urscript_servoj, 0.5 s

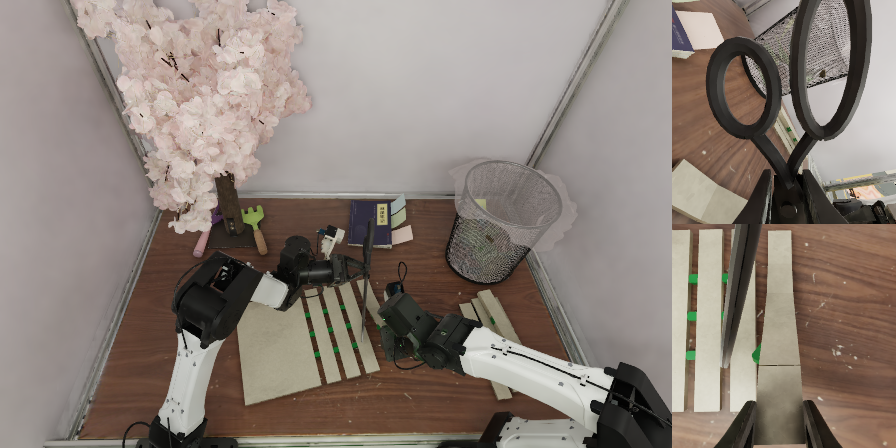R joints 48 71 44 -35 16 30, 223 -121 98, 49 14 -86, 26 -97 -2, 32. L joints -30 125 64 52 50 -58, 394 -60 109, 18 -98 -12, -38 -18 91, 22. Camera -148 24 888, 66 -1 -75, 0 -100 2
servoj([0.8362, 1.2457, 0.7605, -0.6162, 0.2793, 0.5267]) # right
rq_move(165) # right
servoj([-0.5163, 2.1890, 1.1085, 0.9037, 0.8707, -1.0119]) # left
rq_move(192) # left

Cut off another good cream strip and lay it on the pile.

servoj([0.7459, 1.1797, 1.0048, -0.9301, 0.2399, 0.4296]) # right
rq_move(255) # right
servoj([-0.4898, 2.1734, 1.0724, 0.9317, 0.8026, -1.0786]) # left
rq_move(255) # left
